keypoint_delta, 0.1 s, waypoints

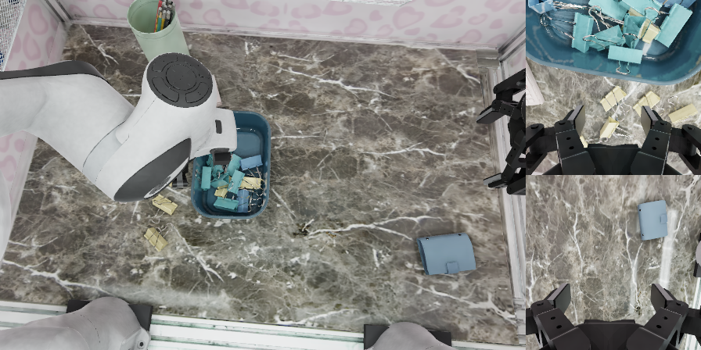R 316 442 163, -1 100 1, -6 1 -100, 85. L -169 631 209, -25 97 4, 11 7 -99, 60. Camera 754, 0 96 28, 100 0 0

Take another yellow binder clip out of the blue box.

L538504482504501511526503503
